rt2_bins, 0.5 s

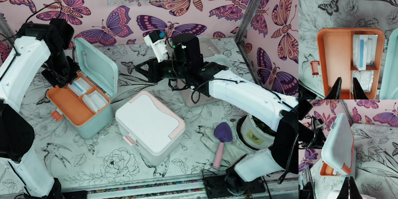R 343 -10 264, 46 81 -37, 66 -59 -47, 0. L 354 245 200, 16 12 -98, 65 -76 1, 18. Camera -128 5 782, 55 -6 -83, -10 -99 0

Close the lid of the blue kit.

0 148 111 112 78 117 104 31 137 116 152 129 115 75 255
